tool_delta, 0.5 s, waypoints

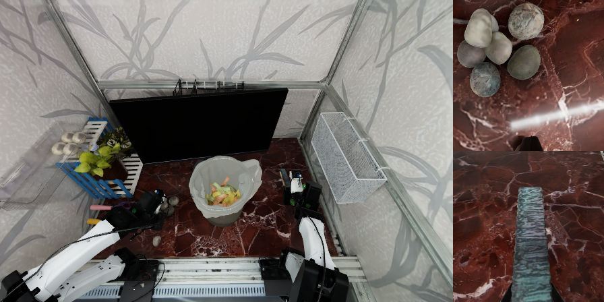R 284 762 424, -8 58 81, 100 2 8, 23. L -282 787 293, 8 92 38, 98 0 -20, 0. Camera 894, 0 76 65, 100 0 0

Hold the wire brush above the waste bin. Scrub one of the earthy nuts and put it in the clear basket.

R501500500500500500477 L433492486502464493556
